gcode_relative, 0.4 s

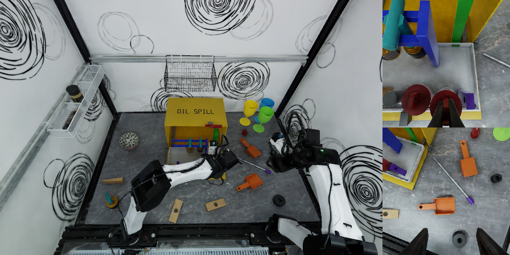R 244 -312 229, 43 16 -89, 35 -94 0, 63. L 306 -53 115, 65 -2 -76, -1 -100 2, 6. Camera -119 63 901, 64 -2 -77, -1 -100 1

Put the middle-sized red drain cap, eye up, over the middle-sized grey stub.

T1 G91 G1 X0.0 Y0.0 Z0.0 A0.0 B0.0 C0.0 S63.7
T2 G91 G1 X0.0 Y0.6 Z-0.9 A0.0 B0.0 C0.0 S0.0
